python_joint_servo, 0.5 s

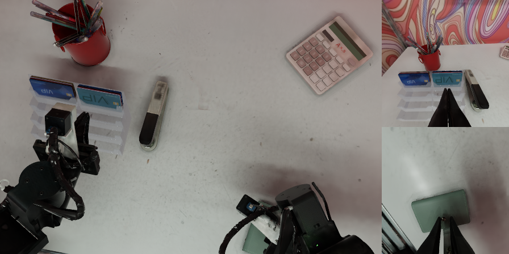R joints 36 72 33 -38 -6 -29, 167 -157 39, 11 23 -97, 91 -42 0, 17. L joints -29 54 14 18 -26 -9, 298 225 145, 93 -1 -35, -2 -100 -2, 0. Camera 158 -5 817, 23 6 -97, 18 -98 -1
right.servo_j([0.630, 1.256, 0.581, -0.666, -0.108, -0.502])
right.gripper.move(0.017)
left.servo_j([-0.501, 0.948, 0.248, 0.310, -0.450, -0.151])
left.gripper.move(0.000)

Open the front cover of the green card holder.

right.servo_j([0.632, 1.274, 0.557, -0.654, -0.110, -0.500])
right.gripper.move(0.018)
